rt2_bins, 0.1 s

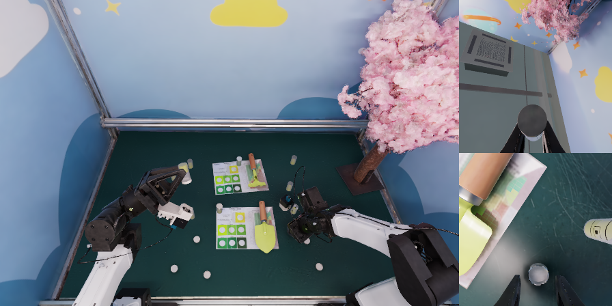R 262 -175 21, 28 21 -94, 59 -81 0, 37. L 213 165 427, 35 -82 45, 86 9 -50, 19. Camera -129 64 895, 65 -1 -76, 0 -100 1

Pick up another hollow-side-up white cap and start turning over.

0 127 128 126 128 130 128 153 152 126 121 111 165 120 241
